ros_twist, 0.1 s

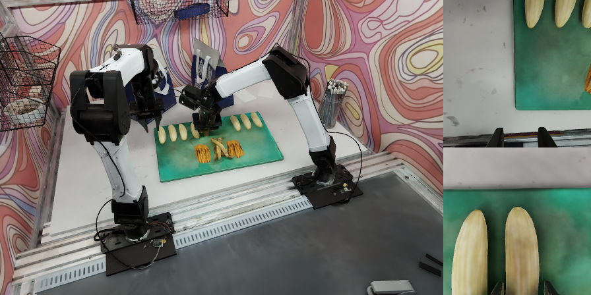R 352 -3 34, 46 -5 -89, -10 -100 1, 34. L 266 199 158, 0 -1 -100, -8 -100 1, 30. Camera -475 210 709, 70 -23 -67, -32 -95 -1

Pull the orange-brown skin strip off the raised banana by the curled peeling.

right_twist: {linear: {x: -0.019, y: 0.008, z: 0.120}, angular: {x: 0.04, y: -0.03, z: -0.01}}
right_gripper: {position: 0.035}
left_twist: {linear: {x: 0.000, y: 0.000, z: 0.000}, angular: {x: 0.00, y: 0.00, z: 0.00}}
left_gripper: {position: 0.031}
